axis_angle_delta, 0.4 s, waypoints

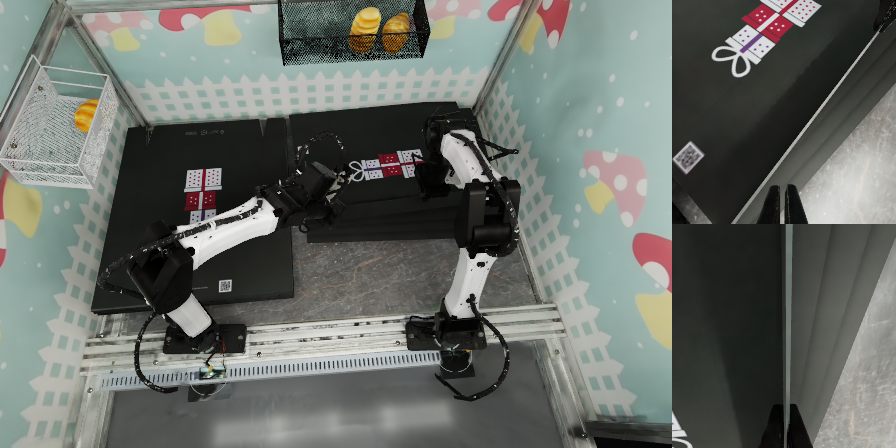R 361 -277 98, -8 2 -100, -98 -15 8, 2. L 304 -27 154, 46 -46 -76, -69 -72 2, 0. Camera -166 -7 965, 46 -2 -89, -2 -100 1

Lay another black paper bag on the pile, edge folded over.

right position: -0.1 -1.0 -0.7; rotation: -0.25 0.77 -0.59 6.4; gripper: 0.0
left position: 1.4 -1.8 -0.4; rotation: -0.58 -0.78 -0.23 5.3; gripper: 0.0
